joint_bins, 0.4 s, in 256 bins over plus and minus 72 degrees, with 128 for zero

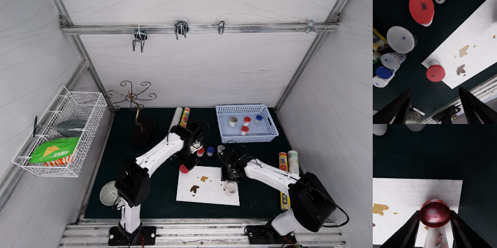R joints 34 91 52 -41 6 38, 252 -153 33, 20 1 -98, -7 -100 -3, 53. L joints -39 111 99 -75 1 11, 297 69 122, 2 -5 -100, -76 -65 1, 87. Camera -83 62 905, 62 0 -78, -1 -100 -1

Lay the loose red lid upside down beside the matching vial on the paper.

128 129 128 128 128 128 115 128 127 127 128 128 128 235
